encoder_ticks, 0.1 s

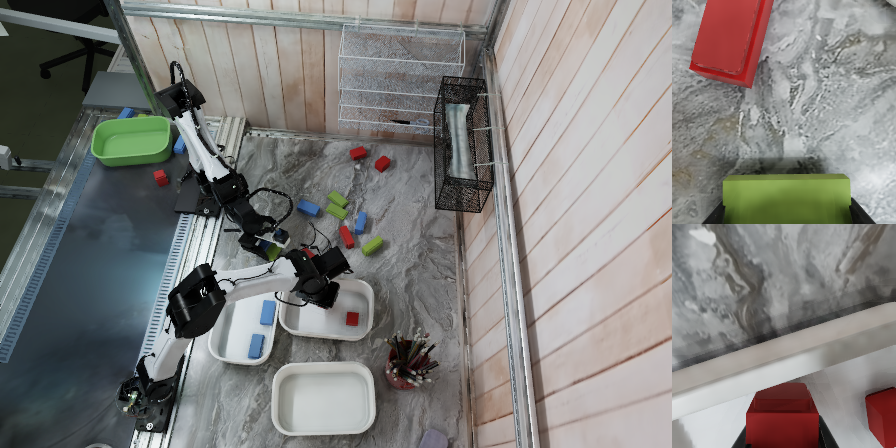R joints 35 124 96 -49 1 -39, 387 -45 42, 19 11 -98, 94 -30 15, 31. L joints -50 81 30 -12 -13 -23, 216 106 23, 46 -21 -87, -41 -91 0, 63. Camera 451 -510 1233, -4 51 -86, 100 8 0
2443,3463,3139,1493,2064,1606,31,1480,2969,2392,1915,1903,1788,63

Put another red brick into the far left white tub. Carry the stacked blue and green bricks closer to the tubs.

2443,3463,3139,1493,2064,1606,43,1480,2973,2374,1939,1880,1775,78
